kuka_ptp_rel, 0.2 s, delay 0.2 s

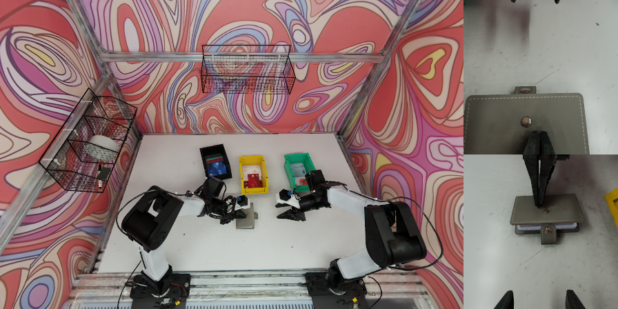R joints 9 89 44 -37 -52 -74, 239 -132 77, 0 80 -60, 100 -3 -4, 43. L joints -32 103 43 4 48 45, 240 10 37, -6 -82 -56, -100 5 4, 0. Camera -130 61 878, 64 -1 -77, -1 -100 0

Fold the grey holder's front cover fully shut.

R: PTP_REL {A1 -0.02, A2 0.00, A3 -0.05, A4 0.14, A5 -0.08, A6 0.10}
R: GRIP(43.5)
L: PTP_REL {A1 -0.01, A2 -0.09, A3 0.28, A4 -0.67, A5 0.02, A6 0.30}
L: GRIP(0.4)
